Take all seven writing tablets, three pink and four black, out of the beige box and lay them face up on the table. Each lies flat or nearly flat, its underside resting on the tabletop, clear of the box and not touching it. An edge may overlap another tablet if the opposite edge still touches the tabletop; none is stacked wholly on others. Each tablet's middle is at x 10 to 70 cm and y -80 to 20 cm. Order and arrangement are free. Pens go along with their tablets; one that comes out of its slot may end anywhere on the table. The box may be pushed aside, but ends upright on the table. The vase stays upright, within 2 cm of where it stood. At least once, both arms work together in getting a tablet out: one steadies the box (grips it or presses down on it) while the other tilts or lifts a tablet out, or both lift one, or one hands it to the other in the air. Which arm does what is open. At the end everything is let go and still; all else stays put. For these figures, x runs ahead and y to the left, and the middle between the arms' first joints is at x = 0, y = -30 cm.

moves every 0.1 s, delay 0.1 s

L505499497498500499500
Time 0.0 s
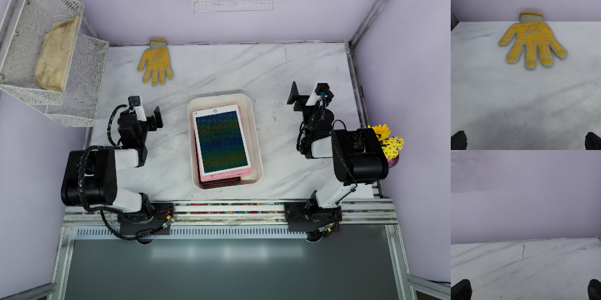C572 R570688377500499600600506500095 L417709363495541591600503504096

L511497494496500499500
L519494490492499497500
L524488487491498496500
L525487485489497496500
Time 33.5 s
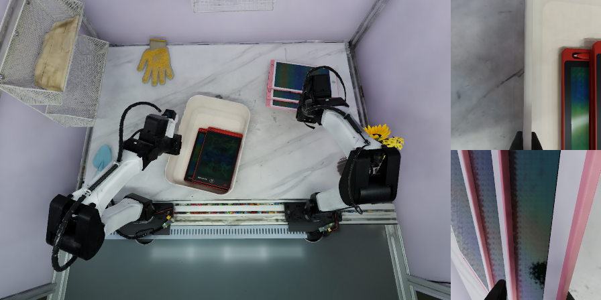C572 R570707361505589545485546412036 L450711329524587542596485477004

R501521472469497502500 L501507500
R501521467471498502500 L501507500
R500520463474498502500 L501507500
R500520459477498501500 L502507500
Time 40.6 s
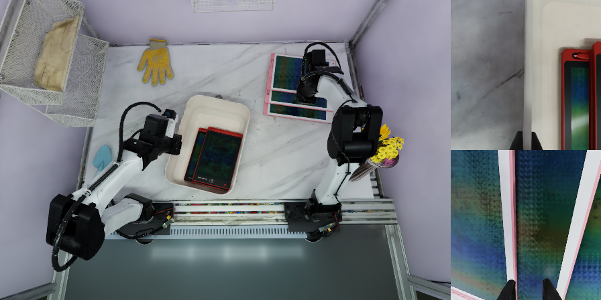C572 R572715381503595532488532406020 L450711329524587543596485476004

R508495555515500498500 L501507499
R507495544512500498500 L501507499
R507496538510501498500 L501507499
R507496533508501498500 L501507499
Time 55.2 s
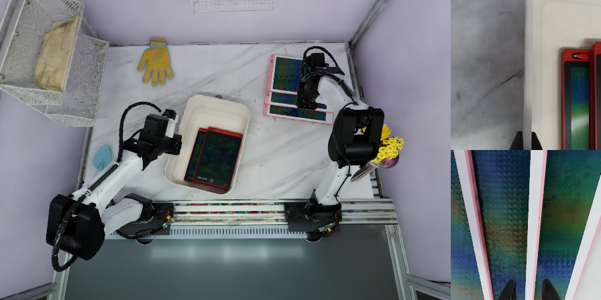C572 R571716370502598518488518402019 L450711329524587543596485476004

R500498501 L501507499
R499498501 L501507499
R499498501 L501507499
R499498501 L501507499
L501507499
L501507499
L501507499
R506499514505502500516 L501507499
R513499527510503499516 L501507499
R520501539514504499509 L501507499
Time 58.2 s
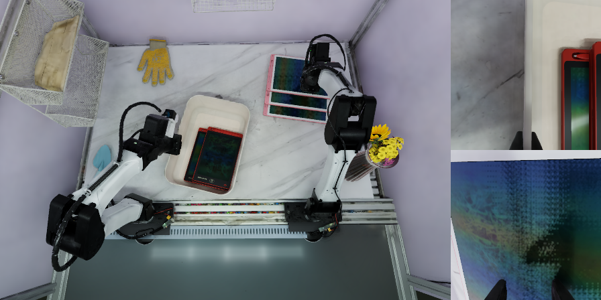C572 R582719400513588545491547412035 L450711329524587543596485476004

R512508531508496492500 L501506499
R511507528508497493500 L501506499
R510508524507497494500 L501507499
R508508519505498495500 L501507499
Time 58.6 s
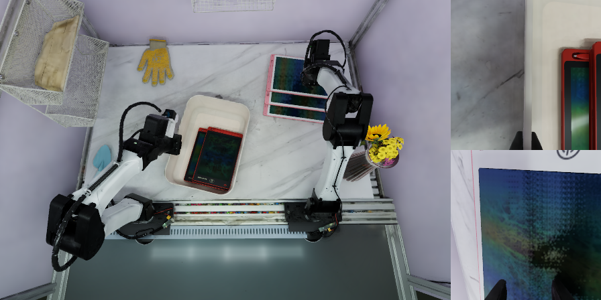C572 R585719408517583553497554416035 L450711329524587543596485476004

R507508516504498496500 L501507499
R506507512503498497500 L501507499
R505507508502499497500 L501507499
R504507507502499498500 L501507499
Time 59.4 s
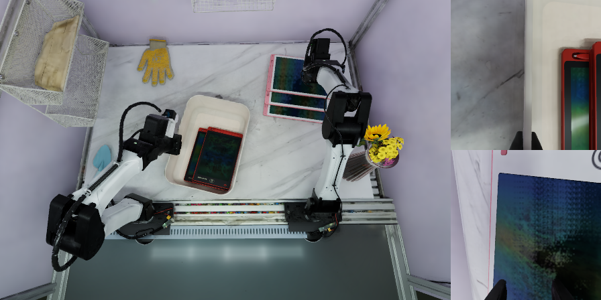C572 R586719412519581556501557418035 L450711329524587543596485476004

R492476476496501503500 L501507499
R484476467494502507500 L501506499
R476479464493503511500 L501507499
R469489462491503515500 L501507499
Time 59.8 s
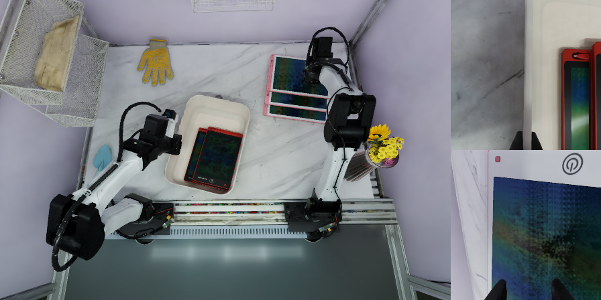C572 R585712405518584552496553415035 L450711329524587543596485476004

R463499460488502517500 L501507499
R468506454485501515500 L501507499
R476506448484501511500 L501506499
R482504447484500508500 L501507499
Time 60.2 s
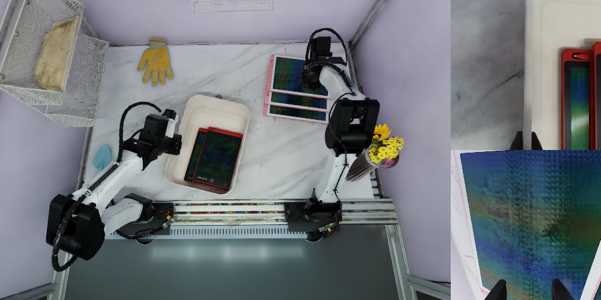C572 R578711395510590542489543411035 L450711329524587543596485476004

R487501462489500505500 L501507499
R488502468490499505500 L501506499
R488505470491499504500 L501507499
R488507467490499504500 L501507499
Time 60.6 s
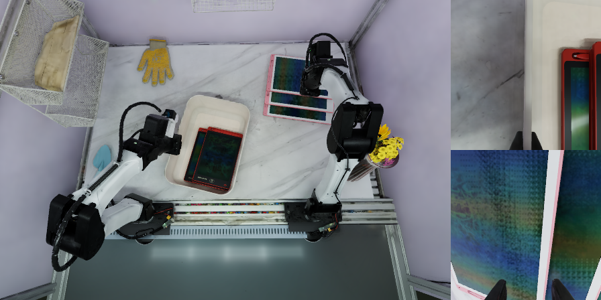C572 R576712384506595531487531406035 L450711329524587543596485476004

R489504470491499504500 L501507499
R489502475493499504500 L501507499
R490501479495499503500 L501507499
R491502481496499503500 L501507499
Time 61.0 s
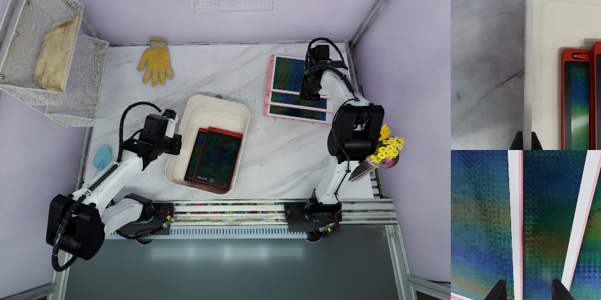C572 R575713379505597525486525404035 L450711329524587543596485476004

R490503482497499503500 L501506499
R491503484497499503500 L501507499
R491503484498499503500 L501507499
R491502487498499503500 L501507499
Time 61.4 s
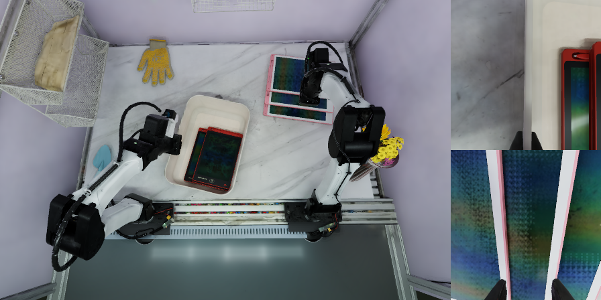C572 R575714375505597522486522403035 L450711329524587543596485476004

R491501489 L501507499
R491500493 L501507499
R492500493 L501507499
R492500493 L501507499
R492500494 L501507499
R492500494 L501507499
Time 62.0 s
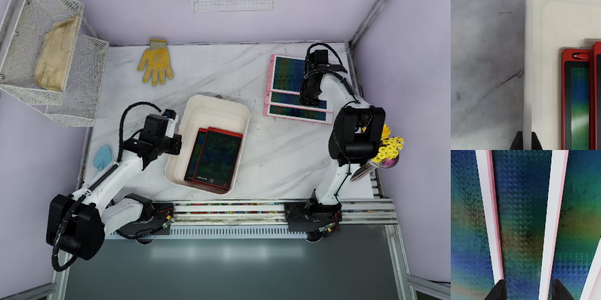C572 R574714373504598521486521403035 L450711329524587543596485476004

R493499495 L501507499
R496499497 L501506499
L501507499
L501507499
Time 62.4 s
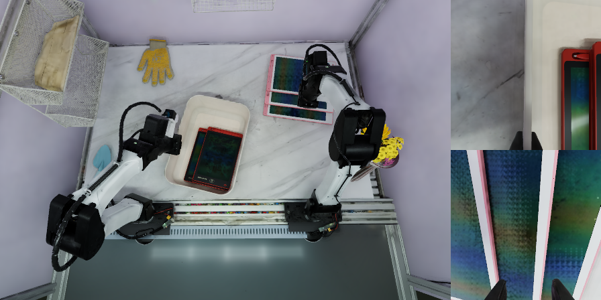C572 R572714372502598520487520403035 L450711329524587543596485476004

L501507499
L501507499
R509503513500502499484 L501507499
R516505525500503499484 L501506499
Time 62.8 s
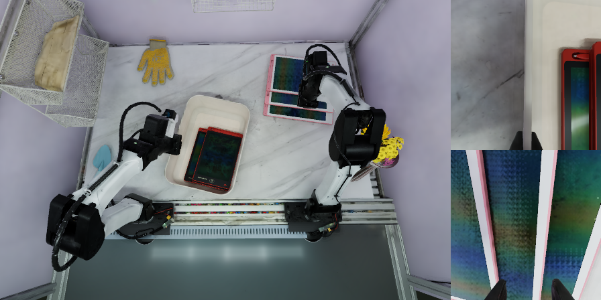C572 R572714372502598520486520403032 L450711329524587543596485476004

R521506534500504499491 L501507499
R519511526499504500500 L501507499
R515520516497502500500 L501507499
R509524510496501500500 L501507499
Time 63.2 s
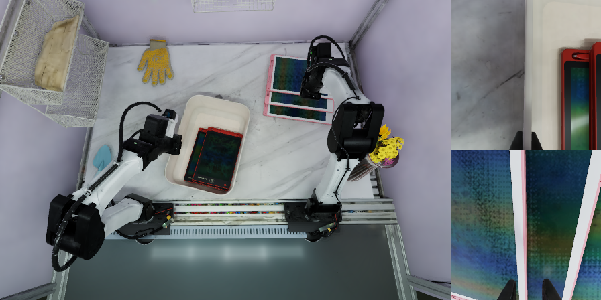C572 R576713380503597523483524404020 L450711329524587543596485476004

R506522512 L501507499
R505523509 L501507499
R505521507 L501507499
R505520506 L501507499
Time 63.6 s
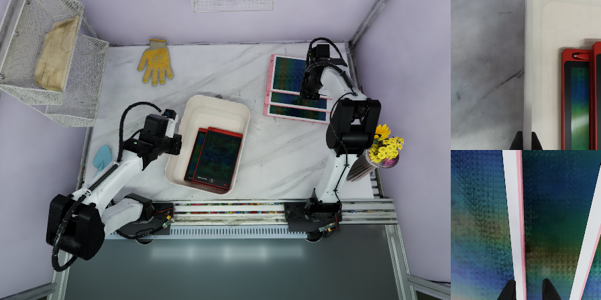C572 R577718382503598521483521404020 L450711329524587543596485476004

R506520504 L501507499
R505523500496500499500 L501506499
R505525496494500499500 L501507499
R505526495494500499500 L501507499
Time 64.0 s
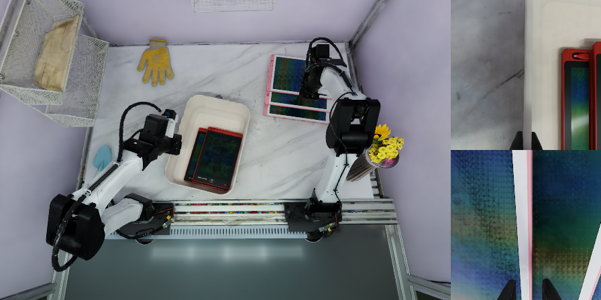C572 R577719383503597522483523404020 L450711329524587543596485476004

R505524494494500499500 L501507499
R505523494494500500500 L501507499
R505521495494500500500 L501507499
R505520495495500499500 L501507499
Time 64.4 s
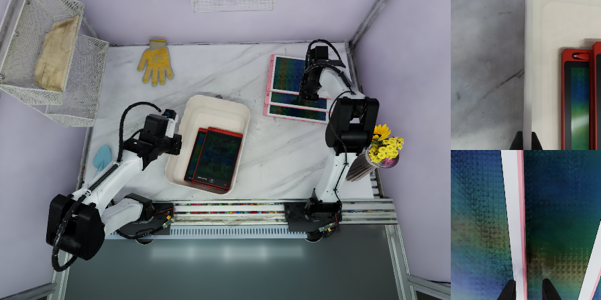C572 R577721382502598520483521404020 L450711329524587543596485476004

R505519496495499499500 L501507499
R505518497496499499500 L501507499
R505517497496500499500 L501507499
R505517497496500499500 L501507499
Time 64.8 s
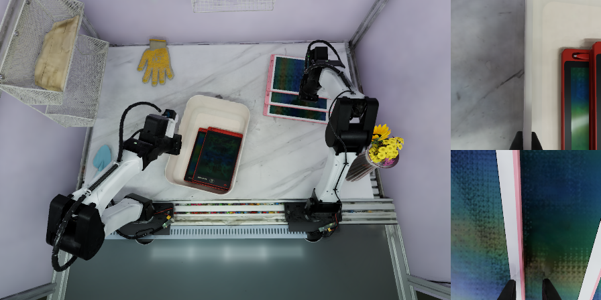C572 R577721382502598520483520404020 L450711329524587543596485476004

R505515497496500499500 L501507499
R505511498497500499500 L501506499
R505511498 L501506499
R505510502 L501507499
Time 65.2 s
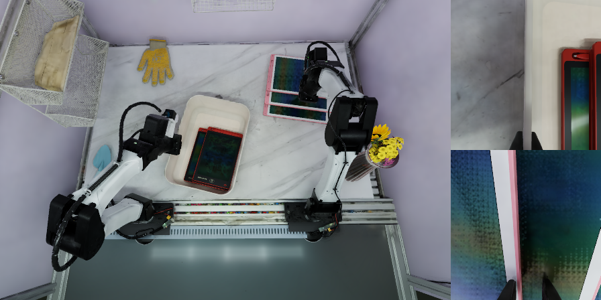C572 R577723382502598519483519403019 L450711329524587543596485476004

R506509505499501499500 L501507499
R508508510500501499500 L501507499
R509508512501501499500 L501507499
R510507517500500498500 L501507499
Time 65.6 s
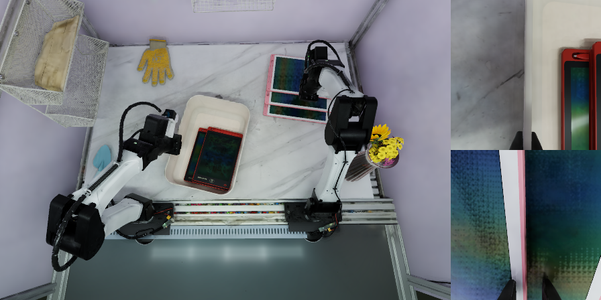C572 R577723383503598519483520403019 L450711329524587543596485476004

R511507520500500497500 L501507499
R511508523499499495500 L501507499
R511508523498499493500 L501507499
R512508522500499490500 L501507499
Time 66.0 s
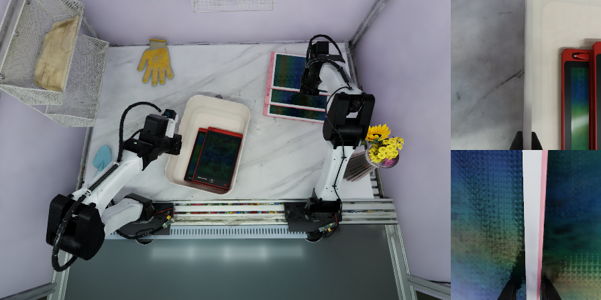C572 R579723390504598521484522404019 L450711329524587543596485476004

R512508521501499489500 L501507499
R511508519503498488500 L501507499
R512508523505498486500 L501507499
R512509525506498486500 L501507499
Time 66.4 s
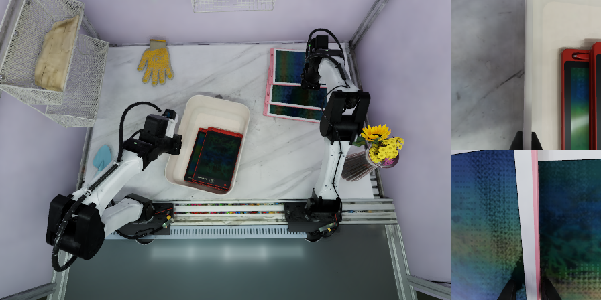C572 R583722397512596524488526404019 L450711329524587543596485476004

R511509529507497486500 L501507499
R510510529508497487500 L501507499
R509510527507497488500 L501507499
R507511522506497491500 L501507499
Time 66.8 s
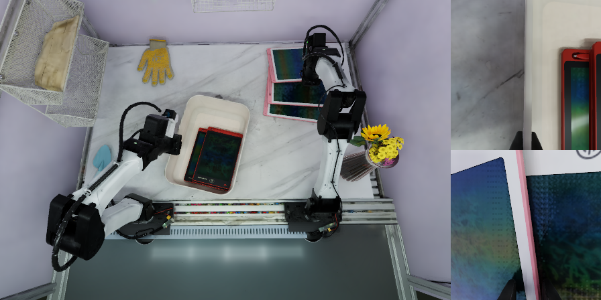C572 R585722404520593531493533406019 L450711329524587543596485476004

R506511520505498493500 L501507499
R505511516504498495500 L501507499
R504511513503498496500 L501507499
R502510509501499497500 L501506499
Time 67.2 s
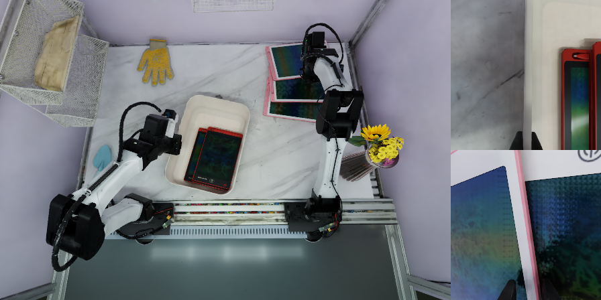C572 R587722409525590537497539408019 L450711329524587543596485476004

R501510506 L501507499
R500510504 L501507499
R500509502 L501507499
R499506503500500499500 L501507499
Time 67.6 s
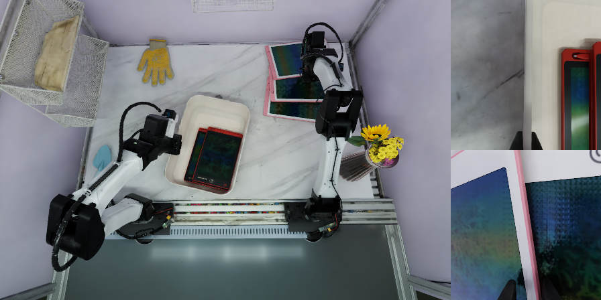C572 R587722410525589538498540408019 L450711329524587543596485476004

R499504503 L501507499
R498497498 L501507499
R497490494500500499500 L501507499
R494479483497501501500 L501507499
R491469473494503503500 L501506499
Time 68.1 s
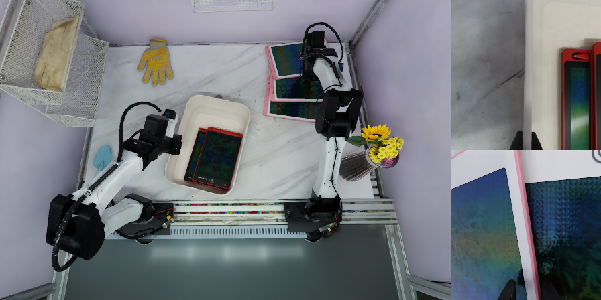C572 R587722410526589539498540409019 L450711329524587543596485476004

R482467464493503509500 L501507499
R473466461495502515500 L501507499
R466467463499502520500 L501507499
R463467467501502522500 L501507499
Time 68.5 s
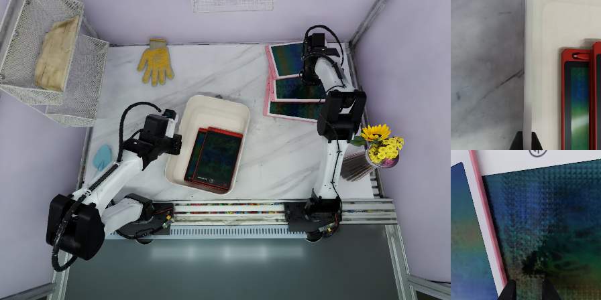C572 R584721400520594528493530405019 L450711329524587543596485476004

R469470466501502517500 L501507499
R475474462499501512500 L501507499
R481476460498501508500 L501507499
R486476475501501505500 L501506499
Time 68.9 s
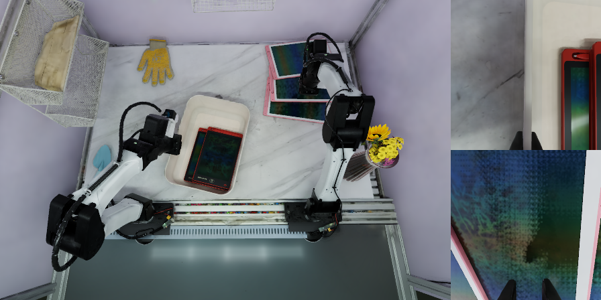C572 R577719387506597522488523403019 L450711329524587543596485476004

R489477479502501504500 L501506499
R490480480503501503500 L501507499
R490482477502501502500 L501507499
R490480482503500502500 L501507499
